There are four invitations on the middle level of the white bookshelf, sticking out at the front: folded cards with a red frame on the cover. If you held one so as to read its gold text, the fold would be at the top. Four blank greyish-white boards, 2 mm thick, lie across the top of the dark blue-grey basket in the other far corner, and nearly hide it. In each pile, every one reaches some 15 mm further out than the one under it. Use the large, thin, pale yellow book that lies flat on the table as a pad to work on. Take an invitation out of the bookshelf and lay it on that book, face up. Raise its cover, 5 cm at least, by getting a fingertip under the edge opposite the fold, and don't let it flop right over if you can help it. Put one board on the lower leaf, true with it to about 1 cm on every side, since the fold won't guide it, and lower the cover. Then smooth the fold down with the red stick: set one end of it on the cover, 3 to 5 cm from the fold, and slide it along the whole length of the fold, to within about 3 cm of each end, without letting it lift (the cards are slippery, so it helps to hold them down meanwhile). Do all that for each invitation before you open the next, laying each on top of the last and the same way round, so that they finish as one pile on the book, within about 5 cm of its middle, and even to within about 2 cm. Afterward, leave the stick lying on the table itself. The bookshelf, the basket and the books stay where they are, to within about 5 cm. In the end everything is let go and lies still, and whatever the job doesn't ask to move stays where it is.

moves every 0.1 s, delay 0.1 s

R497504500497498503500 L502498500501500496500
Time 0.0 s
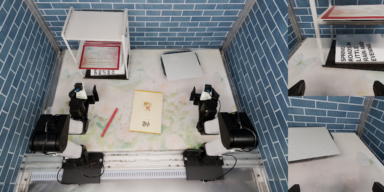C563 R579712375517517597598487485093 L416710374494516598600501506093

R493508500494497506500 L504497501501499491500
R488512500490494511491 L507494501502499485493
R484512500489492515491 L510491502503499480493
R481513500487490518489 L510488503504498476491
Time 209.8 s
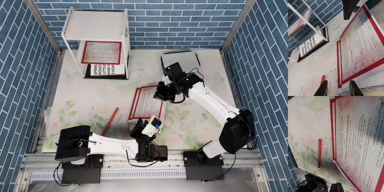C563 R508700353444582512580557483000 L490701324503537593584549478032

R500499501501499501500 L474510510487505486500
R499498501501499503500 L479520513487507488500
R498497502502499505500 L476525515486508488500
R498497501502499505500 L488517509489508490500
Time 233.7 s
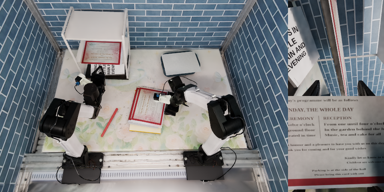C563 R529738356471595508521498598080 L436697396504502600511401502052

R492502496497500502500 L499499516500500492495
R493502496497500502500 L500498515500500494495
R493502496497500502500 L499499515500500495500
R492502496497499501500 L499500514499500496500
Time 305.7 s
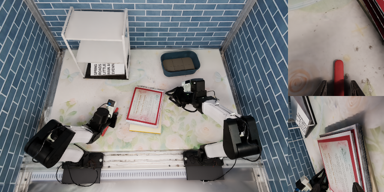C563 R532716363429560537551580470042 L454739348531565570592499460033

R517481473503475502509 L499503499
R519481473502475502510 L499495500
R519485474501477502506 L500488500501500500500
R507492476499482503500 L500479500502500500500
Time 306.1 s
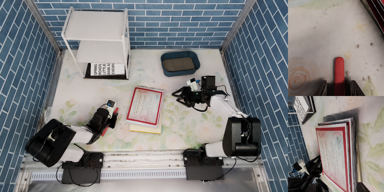C563 R539711359424560525557580483055 L454739347531565570592500460033

R500495480498488504500 L500475500502500500500
R496494486499493504500 L500474499500500501507
R496493494500496504500 L500475498498500501507
R497492498500497504500 L499475497497500502513
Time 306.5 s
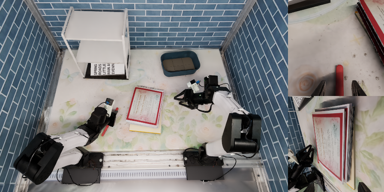C563 R540712354422560517559580488056 L454729348532560574592499460039

R497492499500498504500 L498478496495500503510
R498493501500499503500 L498481495495500503505
R499495502 L498486495495500503500
R500498502 L498489495495500503508
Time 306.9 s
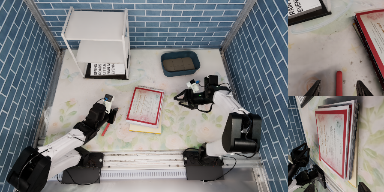C563 R539710353420558516557582489056 L454721349532560573592500460048

L498490496496501502508
L499488497
L500487498
L501486498
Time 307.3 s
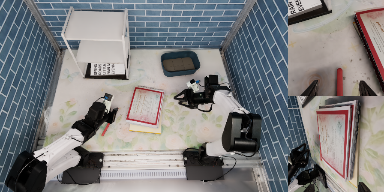C563 R539710354419557515556582489056 L453720348531563572592500460056

L502485499
L501485500
L502488500
L501491500
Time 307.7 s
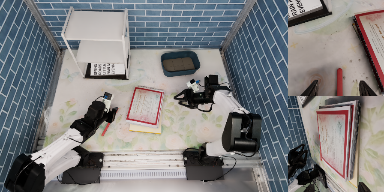C563 R539710354419557516556582489056 L453717348531563571592500460056

L502493499
L502492500
L503492500
L502491500
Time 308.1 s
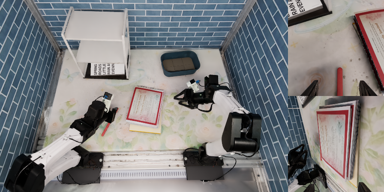C563 R539710354419557516556582489056 L453717347530564571592500460056

L502492500
L502495500
hold
hold
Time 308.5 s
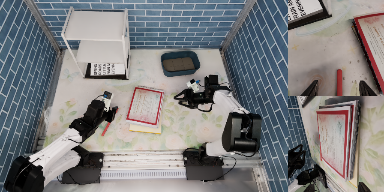C563 R539710354419557516556582489056 L454715348531563571592500460056

hold
hold
hold
hold
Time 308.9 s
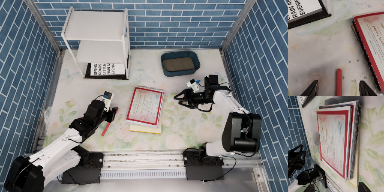C563 R539710354419557516556582489056 L454715347531563571591500460056

hold
hold
hold
hold
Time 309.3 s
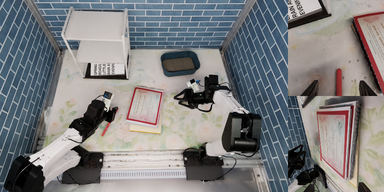C563 R539710354420557516556582489056 L454715347531563571591500460056

hold
hold
hold
hold
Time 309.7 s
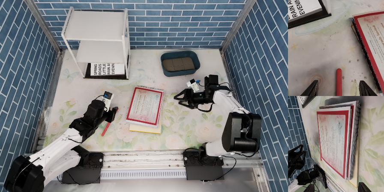C563 R539710354420557516556582489056 L454715347531563571591500460056

hold
hold
hold
hold
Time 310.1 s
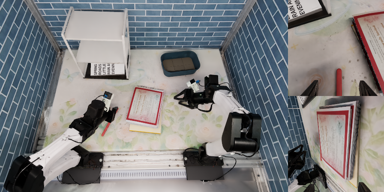C563 R539710354420557516556582489056 L454715347531563571591500460056

done
